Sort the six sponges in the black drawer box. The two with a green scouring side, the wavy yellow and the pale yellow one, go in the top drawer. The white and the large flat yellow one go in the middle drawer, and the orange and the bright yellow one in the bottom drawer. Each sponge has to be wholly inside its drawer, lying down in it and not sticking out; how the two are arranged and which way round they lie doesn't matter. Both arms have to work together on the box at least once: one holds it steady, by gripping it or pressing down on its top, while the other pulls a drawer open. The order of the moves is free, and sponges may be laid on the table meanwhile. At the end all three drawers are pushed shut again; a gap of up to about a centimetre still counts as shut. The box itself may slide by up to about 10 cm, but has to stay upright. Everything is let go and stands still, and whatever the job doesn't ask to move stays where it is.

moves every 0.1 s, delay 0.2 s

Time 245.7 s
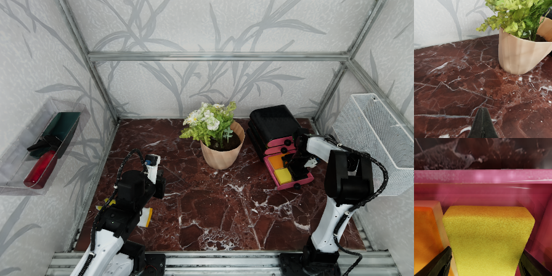C550 R595717376497600504524504403074 L458673354528543586595499470000

R501487499
R500475499
R501459497
R502444496
R503448492505500501500
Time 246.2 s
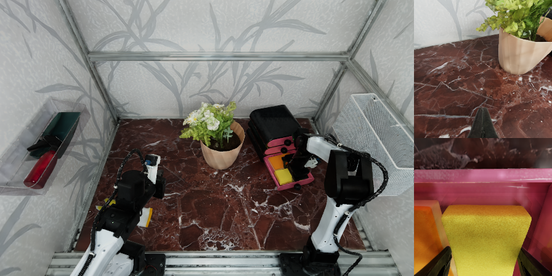C550 R595716375498600501524502403075 L458673354528543586595499470000

R504459487507500501500
R504474485506499502500
R503485485504499502500
R504489489504499502500
